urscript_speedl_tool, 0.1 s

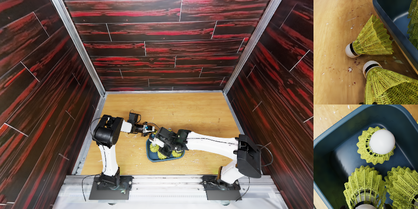R 22 765 281, -33 93 17, 45 0 89, 33. L -31 842 440, 92 40 4, -11 35 -93, 4. Camera 884, -2 77 63, 100 2 0

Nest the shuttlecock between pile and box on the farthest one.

speedl(in_tool([-0.031, -0.008, -0.081, 0.09, -0.23, 0.19]), a=5) # right
rq_move(117) # right
speedl(in_tool([0.034, -0.101, -0.075, 0.17, -0.15, 0.44]), a=5) # left
rq_move(255) # left
